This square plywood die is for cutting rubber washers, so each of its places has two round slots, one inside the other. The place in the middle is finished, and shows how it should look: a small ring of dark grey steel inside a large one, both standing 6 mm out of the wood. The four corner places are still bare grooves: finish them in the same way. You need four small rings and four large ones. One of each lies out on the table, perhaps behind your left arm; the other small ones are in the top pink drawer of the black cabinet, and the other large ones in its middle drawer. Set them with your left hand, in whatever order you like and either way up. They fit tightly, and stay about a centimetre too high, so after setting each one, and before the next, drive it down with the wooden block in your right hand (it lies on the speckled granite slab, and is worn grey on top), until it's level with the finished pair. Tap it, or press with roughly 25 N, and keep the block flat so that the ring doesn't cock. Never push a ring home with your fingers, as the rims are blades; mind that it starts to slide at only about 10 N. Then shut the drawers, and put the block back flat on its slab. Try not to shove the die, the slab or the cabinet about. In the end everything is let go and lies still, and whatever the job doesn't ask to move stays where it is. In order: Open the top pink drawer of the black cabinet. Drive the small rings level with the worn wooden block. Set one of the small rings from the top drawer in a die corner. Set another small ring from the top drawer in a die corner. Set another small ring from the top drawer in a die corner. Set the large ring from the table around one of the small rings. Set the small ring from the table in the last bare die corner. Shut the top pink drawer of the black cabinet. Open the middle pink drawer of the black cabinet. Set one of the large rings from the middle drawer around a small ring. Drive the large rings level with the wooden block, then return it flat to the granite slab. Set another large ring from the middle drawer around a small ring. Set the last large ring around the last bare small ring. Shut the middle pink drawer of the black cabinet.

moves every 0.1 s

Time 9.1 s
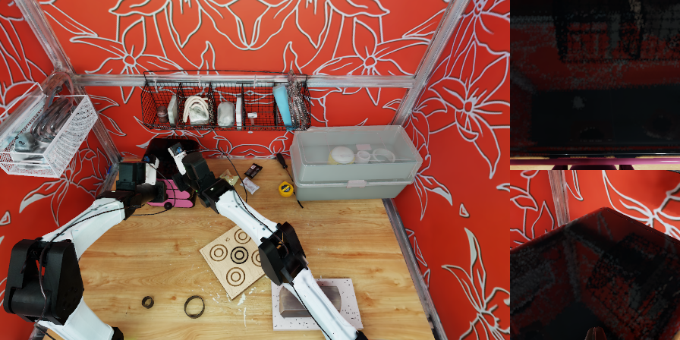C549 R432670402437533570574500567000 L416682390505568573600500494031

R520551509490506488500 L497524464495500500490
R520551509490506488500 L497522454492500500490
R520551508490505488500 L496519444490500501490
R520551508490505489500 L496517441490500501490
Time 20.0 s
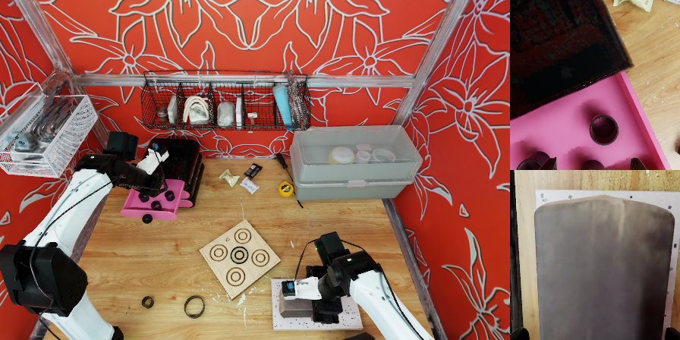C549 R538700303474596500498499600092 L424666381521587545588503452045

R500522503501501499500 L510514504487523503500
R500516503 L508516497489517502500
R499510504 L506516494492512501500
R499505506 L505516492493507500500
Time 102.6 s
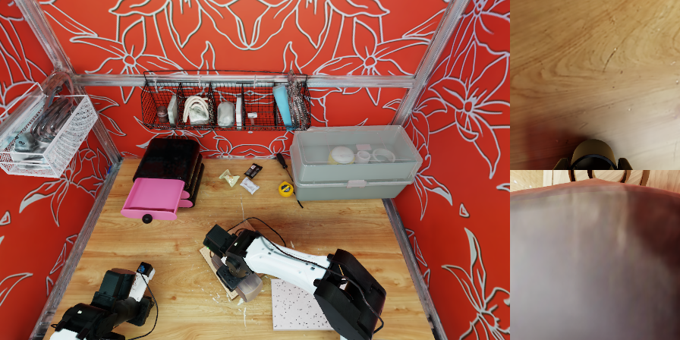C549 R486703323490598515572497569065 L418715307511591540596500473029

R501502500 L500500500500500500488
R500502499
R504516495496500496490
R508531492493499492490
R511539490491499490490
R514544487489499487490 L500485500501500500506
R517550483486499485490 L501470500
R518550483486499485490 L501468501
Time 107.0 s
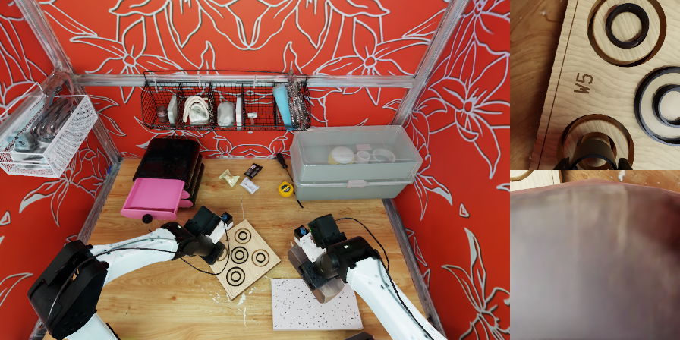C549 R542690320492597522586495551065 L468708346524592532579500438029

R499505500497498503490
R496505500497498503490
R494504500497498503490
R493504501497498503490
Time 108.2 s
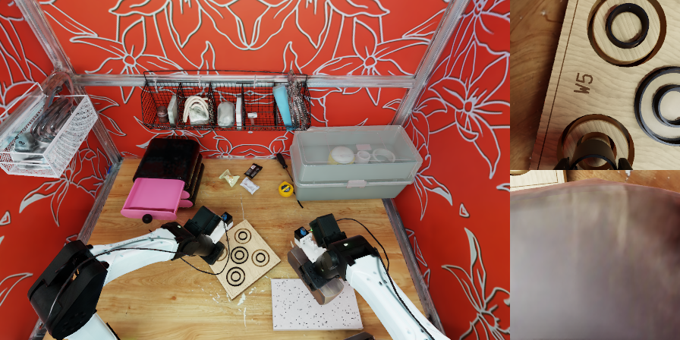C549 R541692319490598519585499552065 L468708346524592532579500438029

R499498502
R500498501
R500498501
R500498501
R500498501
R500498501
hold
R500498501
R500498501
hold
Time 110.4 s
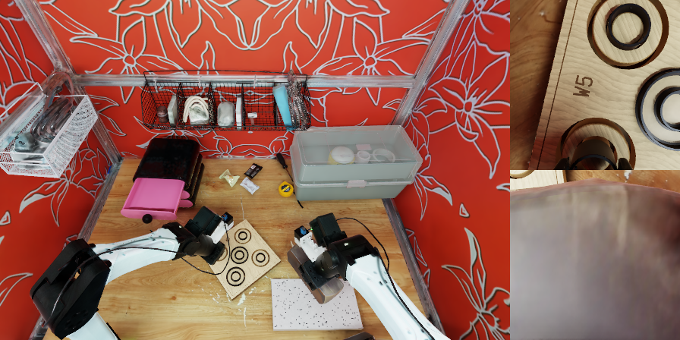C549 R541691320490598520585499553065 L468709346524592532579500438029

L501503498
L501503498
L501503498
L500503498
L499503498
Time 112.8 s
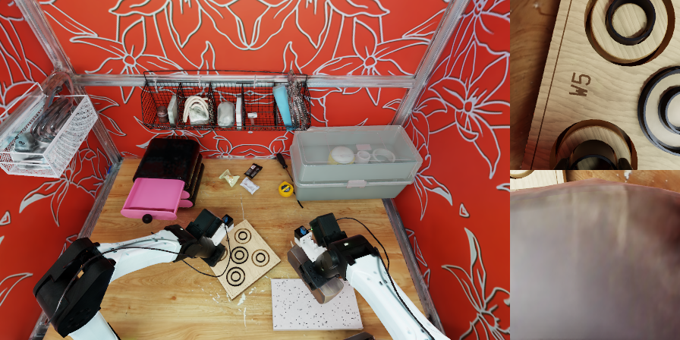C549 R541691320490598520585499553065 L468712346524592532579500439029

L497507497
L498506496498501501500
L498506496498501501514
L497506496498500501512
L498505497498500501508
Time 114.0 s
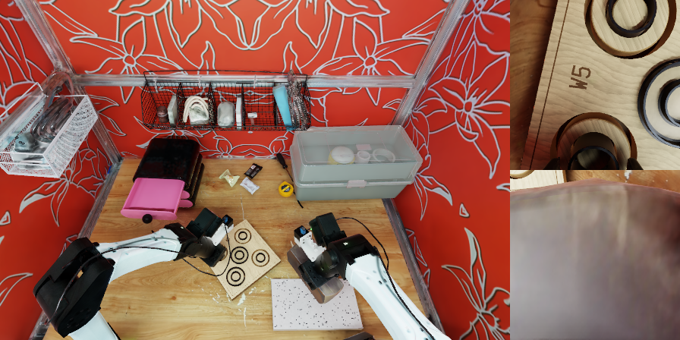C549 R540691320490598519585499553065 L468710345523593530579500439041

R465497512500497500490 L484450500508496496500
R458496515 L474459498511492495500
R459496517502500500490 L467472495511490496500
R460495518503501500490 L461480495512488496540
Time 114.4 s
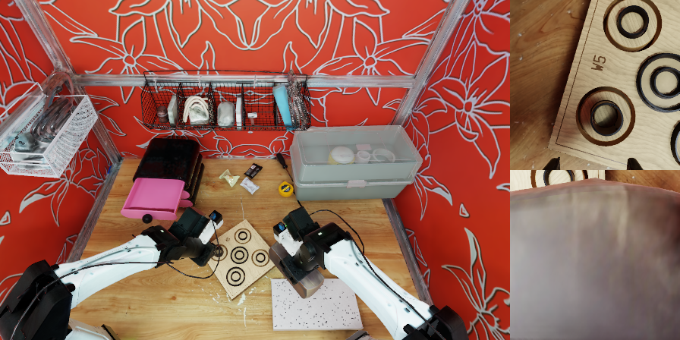C549 R527691323488598515581500559065 L461699342525589538582502443051

R461495518503501499490 L463478500514487495540
R462495518503501499490 L464475502516487494532
R461495517503501499490 L466472505517487494513
R461495517503501499490 L466473505517487494506
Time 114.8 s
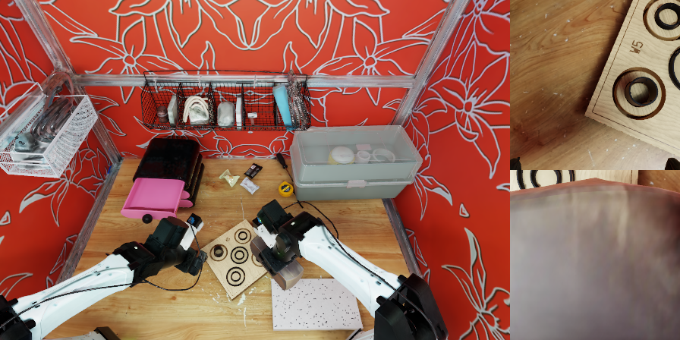C549 R513690329488598515579500562065 L449695340523583551588504453092

R461495516503501499490 L466474504517487494500
R461495515503500499490 L466475504517487494500
R462495514503500499490 L468476505517487494500
R464495513502500498490 L470476506516487494500
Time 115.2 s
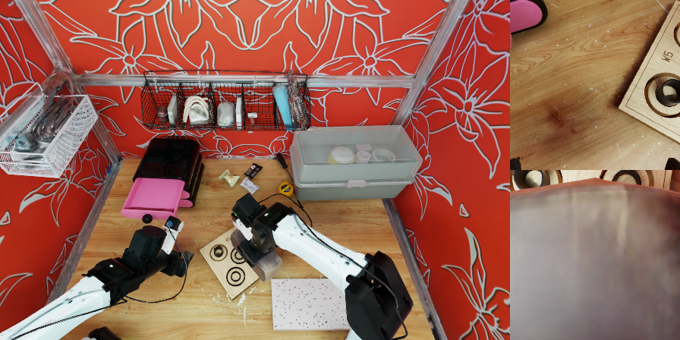C549 R498689334487598515576501564065 L439691339520574564593505465092

R464494512502500497490 L468475508516488494500
R465494512502499497490 L466474509516488495500
R466494511502499497490 L465474509516488495500
R466493510502499497490 L467473513516489495500
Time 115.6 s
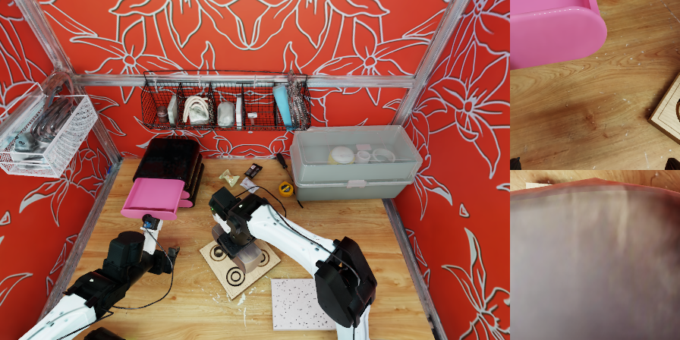C549 R484689339486598515574500567065 L428686340514564575598503479092

R467493510502499497490 L468473518517490496500
R469493509502499497490 L472474520516492496500
R482493505502500497490 L483477516514496497500
R487494503501500496490 L489477517514497497500
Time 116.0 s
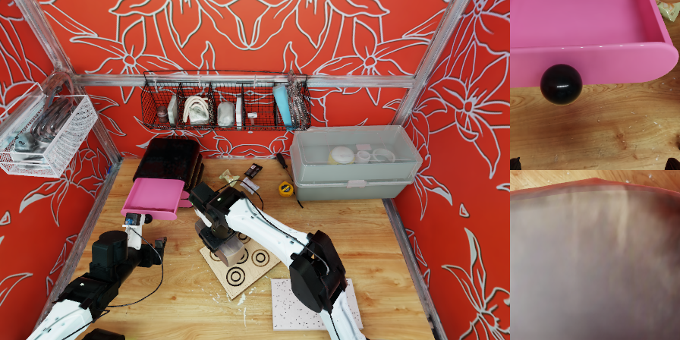C549 R472689344485598515572500569065 L419683344507556582600501491092

R492494501501501496490 L491479518513498498500
R491494502501500496490 L490481518513497498500
R493495501502500497490 L492482515511498498500
R498497498502501497490 L496484514509499499500
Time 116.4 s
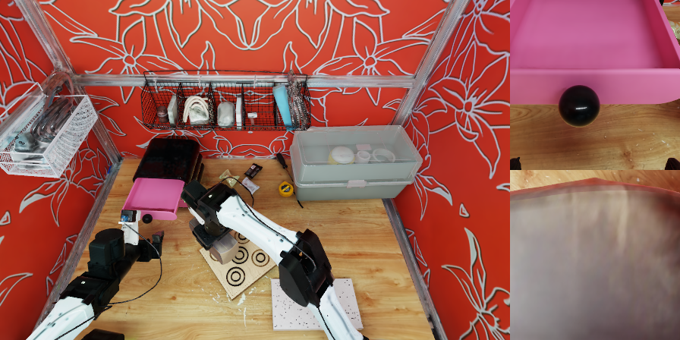C549 R467689345486598513571500570065 L416682348505552586600500494092

R502498496502501497490 L498485515508500500500
R504499497502501497490 L498487515507500500500
R503500498502501498490 L498486515507500500500
R503501499503501498490 L497483515508500500500
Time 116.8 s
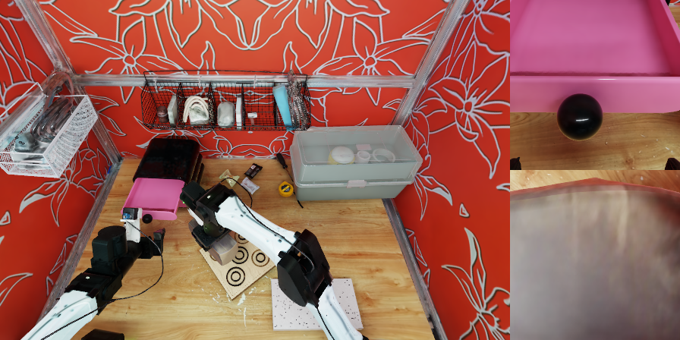C549 R467690345487598513571500570065 L416684351505552585600500495092

R502502499503502498490 L498482515508501500500
R502503499503502498490 L498481514508501500500
R503503499503501498490 L499479512508501500500
R503503498502501498490 L499478510508501500500
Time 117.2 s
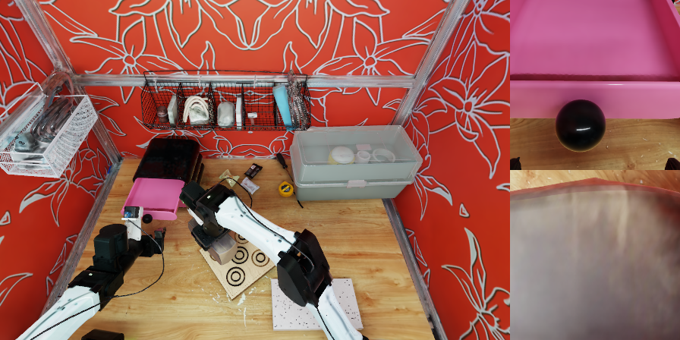C549 R467690345486598513571500570065 L416685352505552585600499495092

R504503498502501497490 L498477509508500500500
R504502497502501497490 L498477509508500500500
R504502497502501497490 L498477509508500501500
R504501498502501498490 L498478509508500501500
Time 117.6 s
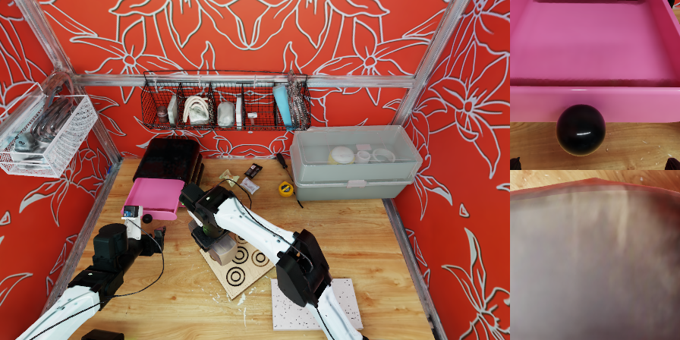C549 R467692345488598514571499570065 L416683353505550586600499495092

R503499498 L499480507507500500500
R502495500 L499486505505500500500
R501492502 L500492502
R500491502 L500496500
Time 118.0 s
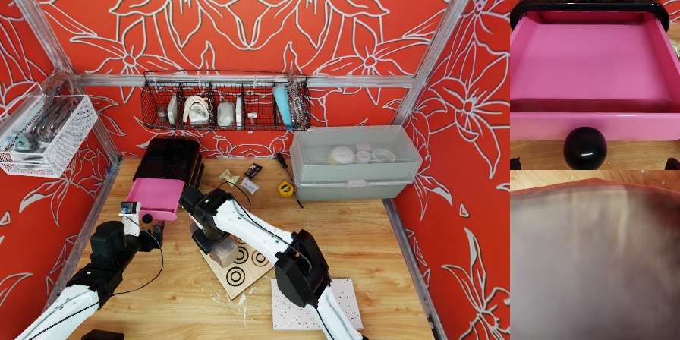C549 R468693344490599514572497570065 L416680355505546589600500495092

R500492501 L500498499
R501492500
R501492500
R501492500
R501493500
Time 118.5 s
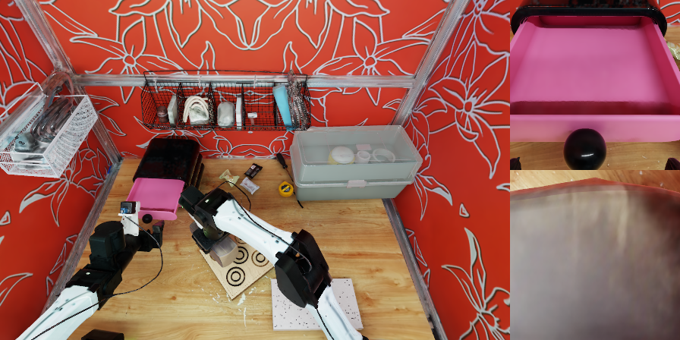C549 R468693345490598515572497570065 L416679355505545589600500495092

R501493500
R501495500
R501498500
hold
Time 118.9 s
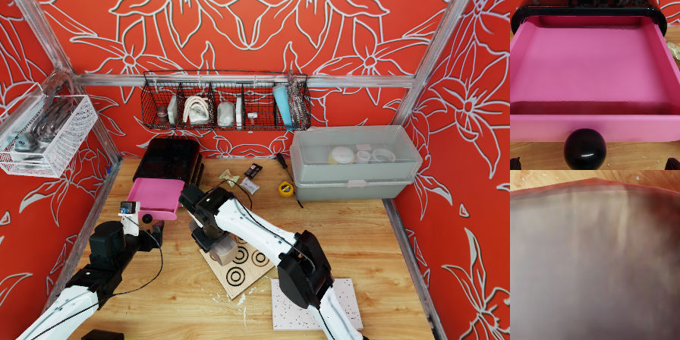C549 R467690345488598516572497570065 L416679355505545589600500495092

R501503500
R501503500
R501518499
R501533499
R500539500
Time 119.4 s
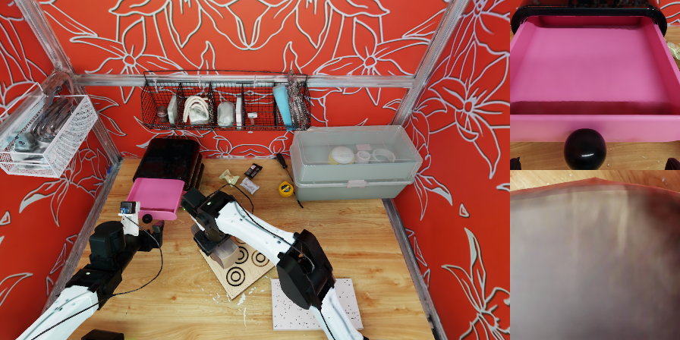C549 R469696343490599514572497570065 L416679355505545589600500495092

R502540498498500498490
R502537497497500497490
R505542494495500495490
R506540493494500494490
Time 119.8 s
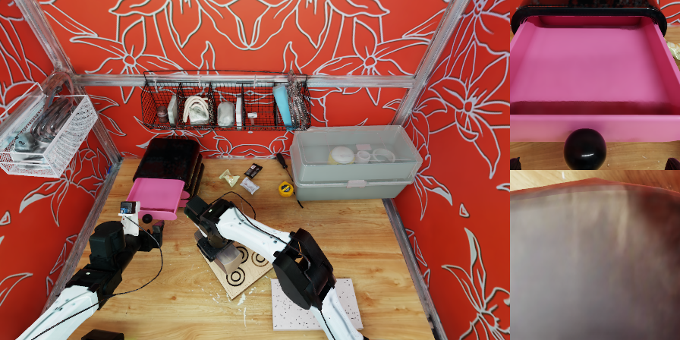C549 R470702343491599513572497570065 L416679355505545589600500495092

R509543491492500492490
R512548489490500489490
R513548488491500491490
R513548486492500492490
R507533492496500496490
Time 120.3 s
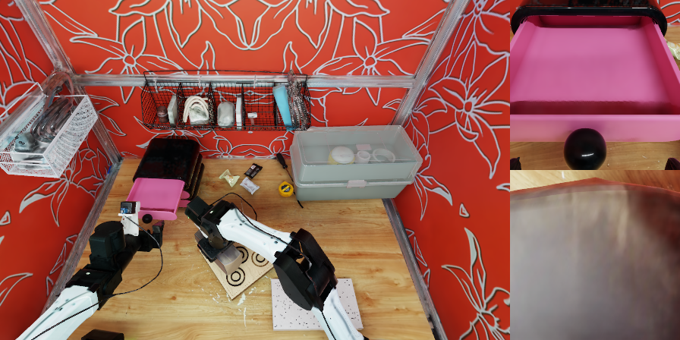C549 R470703342490598514572497570065 L416679355505546589600500495092

R499517499499500499490
R495500504500500500490
R490484508502500503490
R491468508502500502490
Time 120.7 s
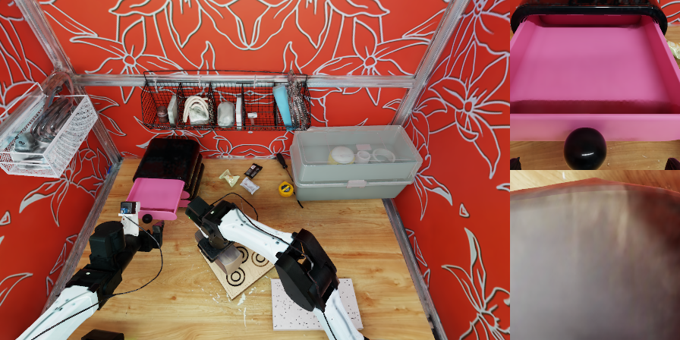C549 R470701343489598515572497570065 L416679355505546589600500495092

R492454507502500503490
R506460498501496502490
R522474488500492500490
R528488482497491497490
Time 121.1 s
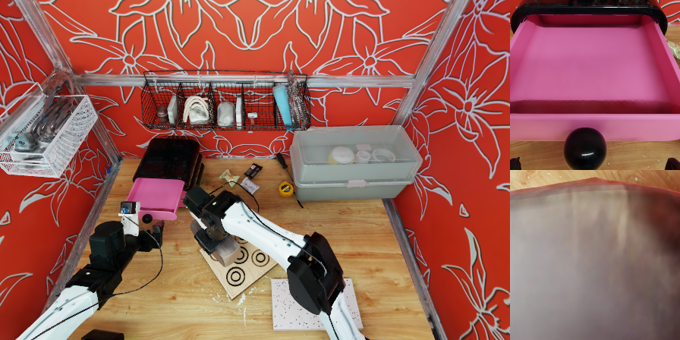C549 R471688342485597518570497572065 L416679355505546589600500495092

R534497480497489497490
R532502482498487499490
R533506481499485501490
R520504488499488501490
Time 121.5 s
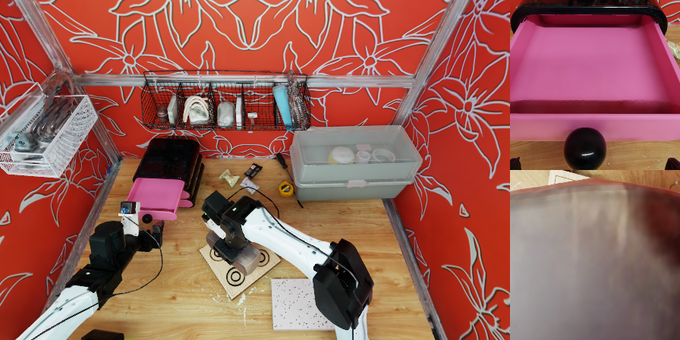C549 R485688335489598514562496578065 L416679355505546589600500495092

R517502489499487503490
R516503489500485504490
R525507483499484504490
R520506485498487502490
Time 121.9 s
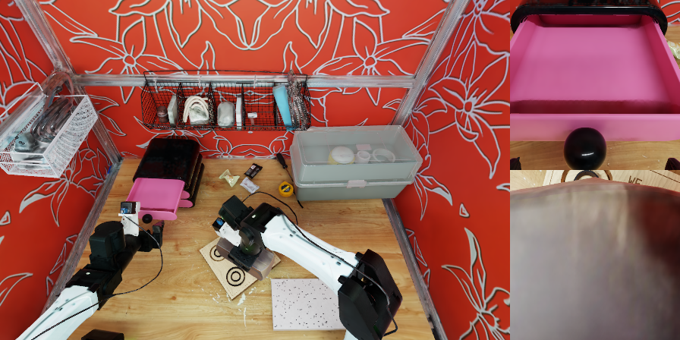C549 R495687330486598514553496585065 L416679355505546589600500495092

R520507485497487501490
R519507485498485502490
R525510480497484503490
R519509484496487501490
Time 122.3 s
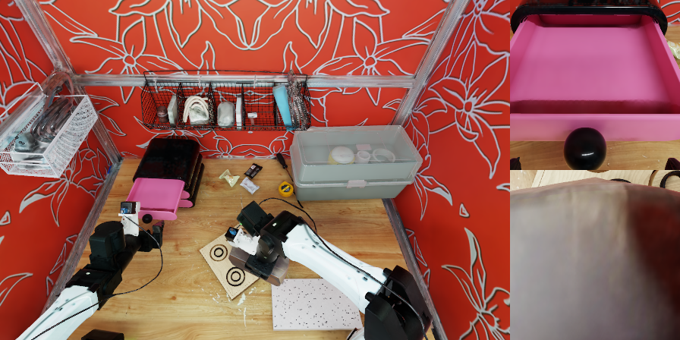C549 R504687325485598513544495590065 L416679355505546589600500495092

R519509483496486501490
R519510483496485502490
R526512478495483502490
R519511482494487501490
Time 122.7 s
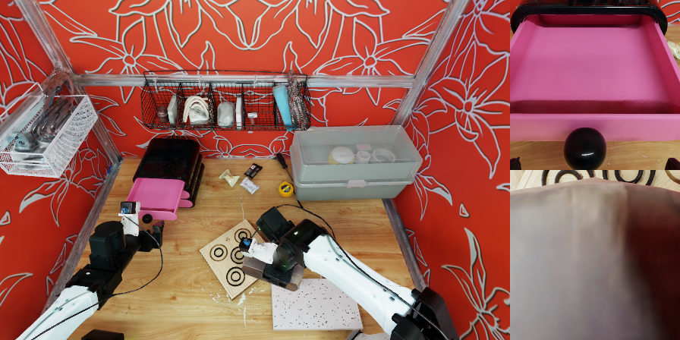C549 R514687320483598513534493594065 L416679355505546589600500495092

R519510481494486501490
R520512479493484501490
R526513474492483502490
R519512478492486501490
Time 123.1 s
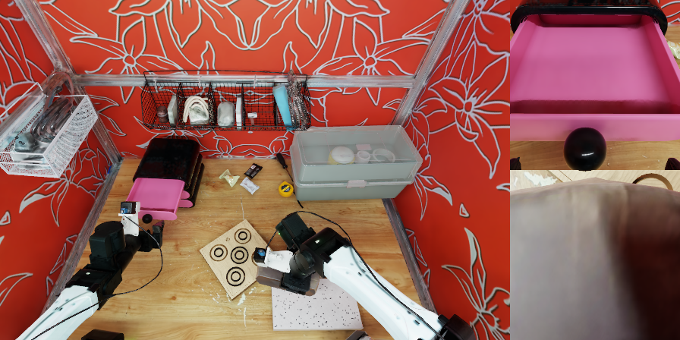C549 R524687315482598513524492597065 L416679355505546589600500495092

R519512476491485500490
R520513475491483501490
R523513473490483502490
R519512475490486501490
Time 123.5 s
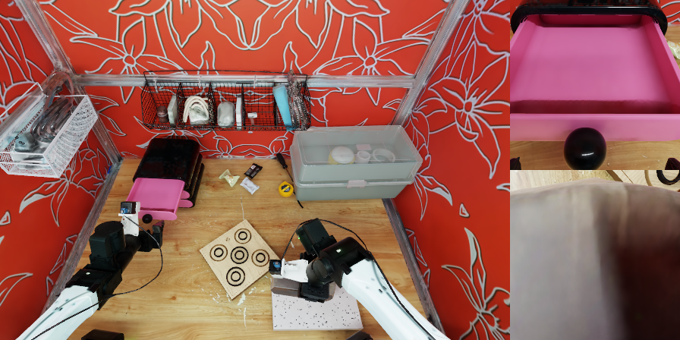C549 R534688311483598513515490598065 L416679355505546589600500495092

R513513477489485501490
R508515479488485502490
R502515482488488503490
R500518484488491503490
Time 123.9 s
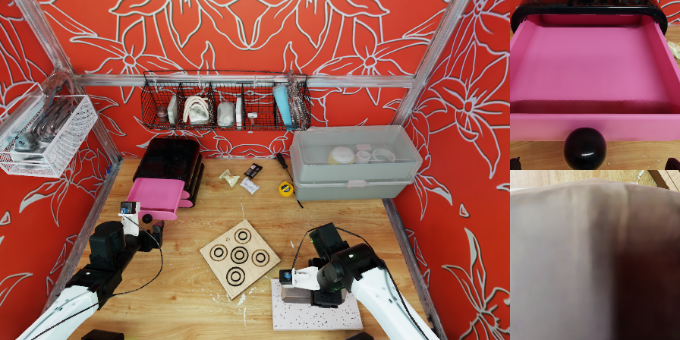C549 R539689308483598511505490599065 L416679355505546589600500495092

R496519485488493503490
R495521486488495504490
R494517489489497504490
R492515491489498504490
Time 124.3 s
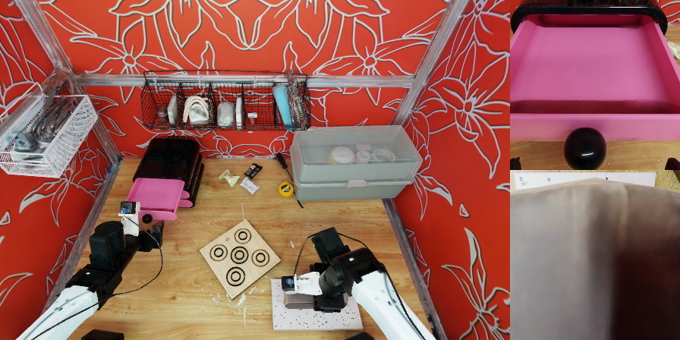C549 R541693306484598509502491600065 L416679355505546589600500495092

R490515492490498505490
R490517492490498505490
R491519491489498504490
R491518490489498504490
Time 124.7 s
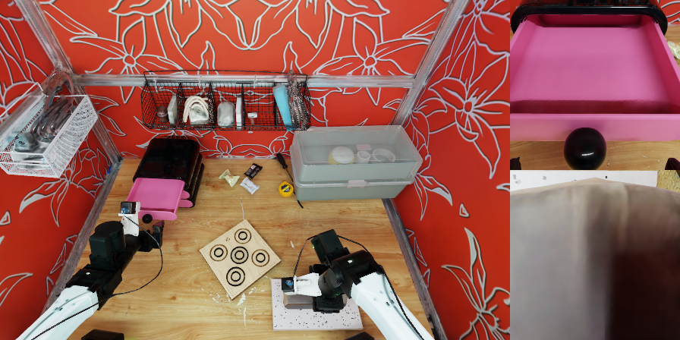C549 R540695306484598510501491600065 L416679355505546589600500495092

R491514491489498504490
R491512491489498504490
R491510491489498504490
R491510490488498504490
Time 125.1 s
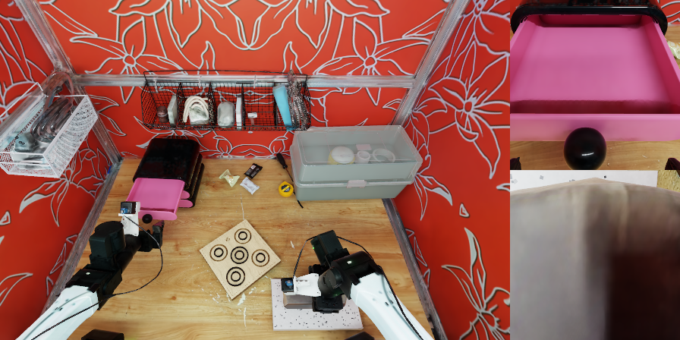C549 R540696306484598510501490599065 L416679355505546589600500495092

R491510489488498504490
R491510489488498504490
R492509490489498504490
R494507491491499503490
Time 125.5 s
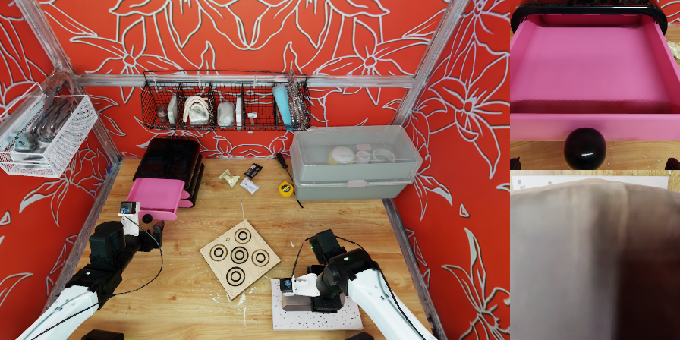C549 R539698305482598505500495600065 L416679355505546589600500495092

R496505493493500502490
R497502494496500502490
R499501495497500501490
R500501496
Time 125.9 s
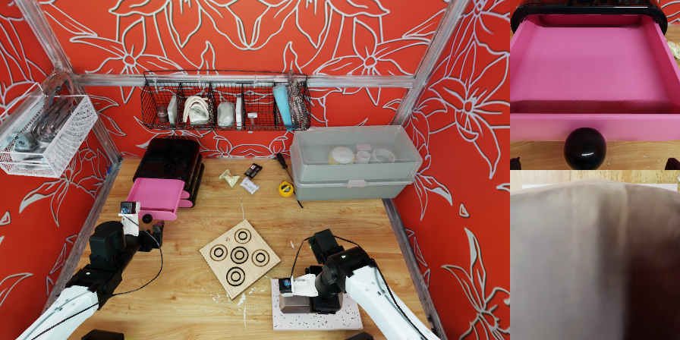C549 R538698305480598501500499600065 L416679355505546589600500495092

R501501497
R501501498
R501500498
hold
R501503499
R500507499
R500509500
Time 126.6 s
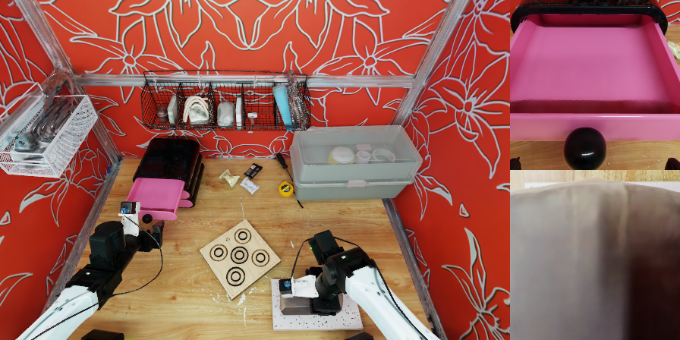C549 R538700304480598500500500600065 L416679355505546589600500495092

R500510501
R499509502
R498509504
R498509504
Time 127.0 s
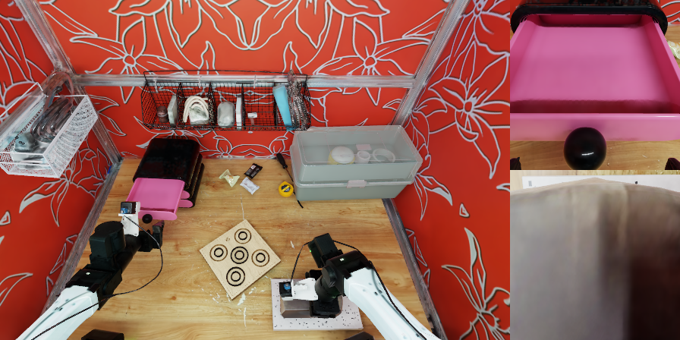C549 R538703303480598499500501600065 L416679355505546589600500495092

R499510504
R499507503501500500528
R499503503501500500528
R499502502501500500525
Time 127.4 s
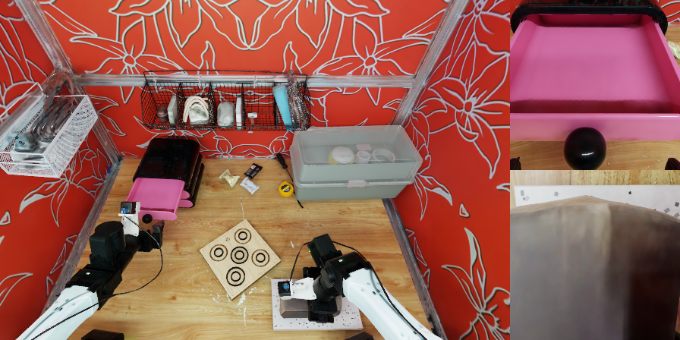C549 R537704304476597501500499600091 L416679355505546589600500495092

R504503500
R507505499500500495500
R508505499499500495500
R508505499499500495500
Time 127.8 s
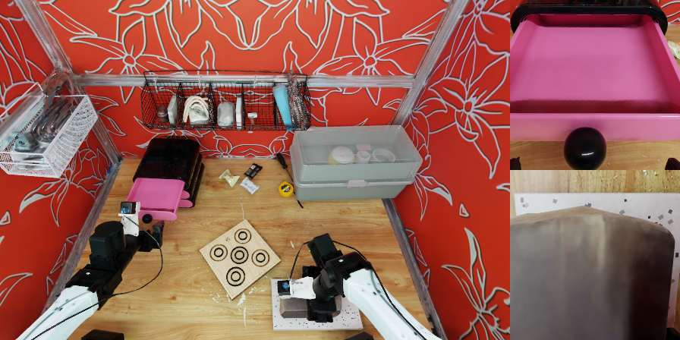C549 R536704305475597501500499600092 L416679355505546589600500495092

R511497491497500494500
R514488483495500494500
R512478484496500495500
R508472489497500497500
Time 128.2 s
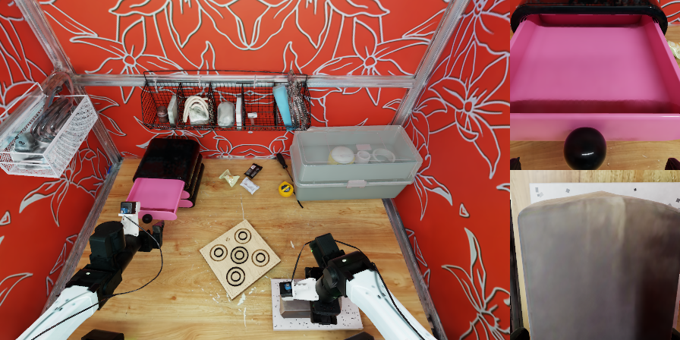C549 R538699303478598500500500600092 L416679355505546589600500495092

R506469493498500497500
R505469494498500497500
R496466503500502499500
R487464511501504502500
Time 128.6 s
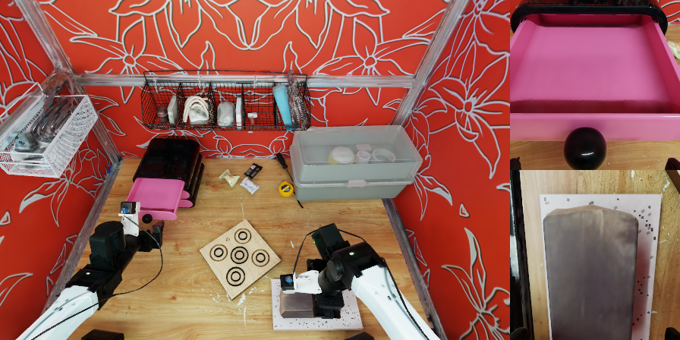C549 R537688305478597503500497600092 L416679355505546589600500495092

R478472519502507505460
R472483522501509508460
R468490523500510510460
R474493518500509509460
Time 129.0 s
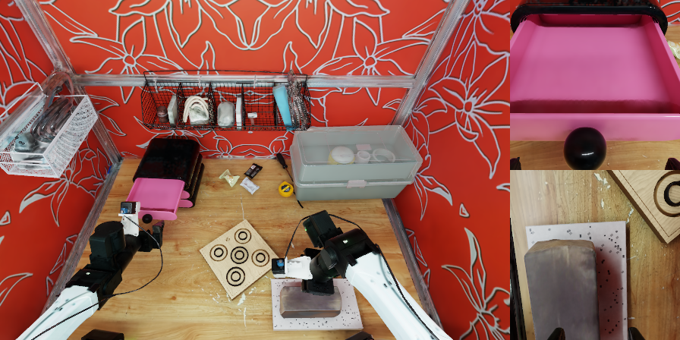C549 R530682311473596506506495600034 L416679355505546589600500495092

R470490522502509510460
R467488525503509512476
R461486530504510513494
R469489525503508511500
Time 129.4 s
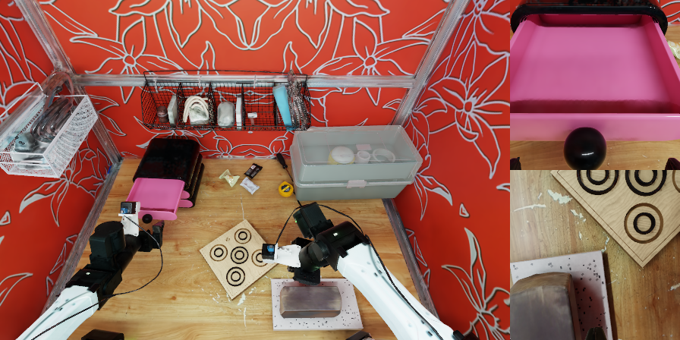C549 R522680318466593511514493599000 L416679355505546589600500495092

R468488526504509512500
R466487527504509513500
R460485532505510514500
R468487526504508512500
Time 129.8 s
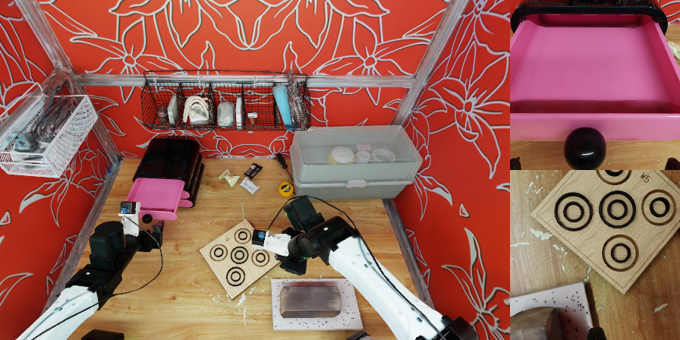C549 R514678325459590518522491597000 L416679355505546589600500495092

R467486528504508512500
R465485529505509513500
R459483533505509515500
R467486527505508512500
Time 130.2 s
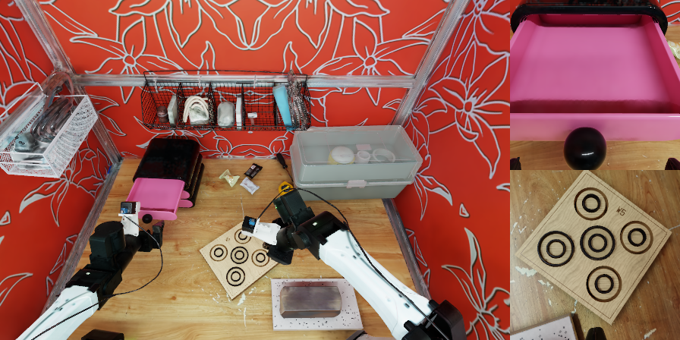C549 R505675333453585524530490595000 L416679355505546589600500495092

R467484529505508513500
R465482531506509514500
R460481535506510515500
R468484528505508512500
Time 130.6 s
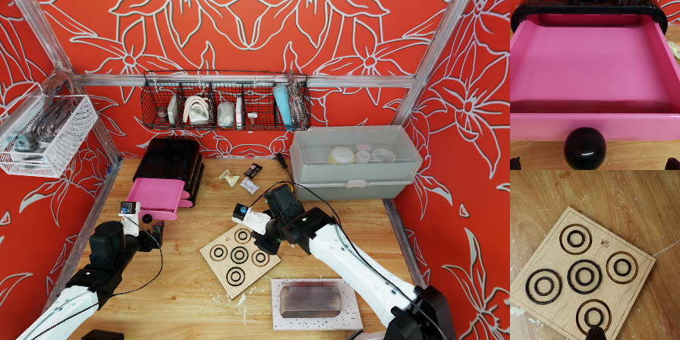C549 R496673340447579530538491592000 L416679355505546589600500495092

R468483530506508512500
R466481533507510513500
R461479538508511514500
R469483531507509511500
